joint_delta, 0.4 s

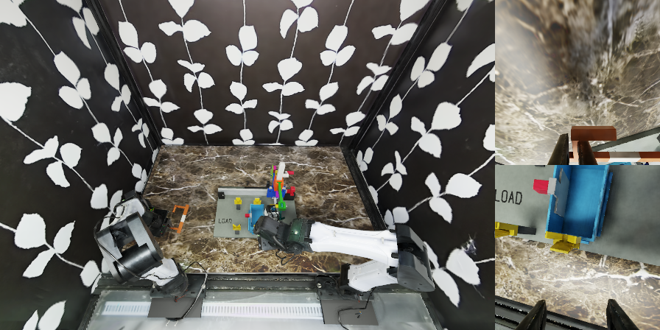R joints 71 83 57 -43 13 60, 143 -18 117, 33 25 -91, 16 -96 -21, 51. L joints 35 85 47 -55 19 -42, 205 381 57, 15 -30 -94, 96 -17 21, 8. Camera -124 59 883, 63 0 -77, 1 -100 1

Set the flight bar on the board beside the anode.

R502485501531484508501 L452505539504582662492
